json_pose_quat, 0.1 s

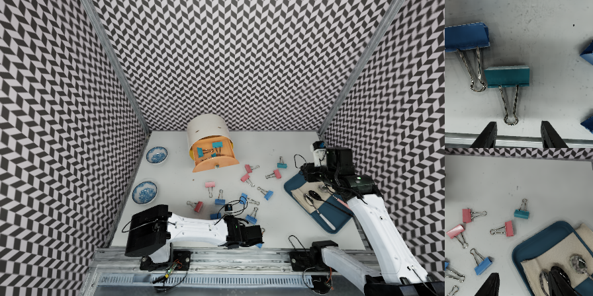R 297 -278 253, 70 7 -72, 10 -100 0, 46. L 93 41 58, 32 0 -95, 7 -100 2, 40. Camera -103 64 880, 63 1 -78, 1 -100 -1
{"right": {"position": [0.297, -0.278, 0.253], "rotation": [0.019, -0.925, -0.044, -0.377], "gripper": 0.046}, "left": {"position": [0.093, 0.041, 0.058], "rotation": [0.004, 0.986, 0.038, 0.161], "gripper": 0.040}}

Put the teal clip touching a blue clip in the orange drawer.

{"right": {"position": [0.297, -0.279, 0.253]}, "left": {"position": [0.096, 0.051, 0.056], "rotation": [-0.010, 0.984, 0.040, 0.174], "gripper": 0.041}}
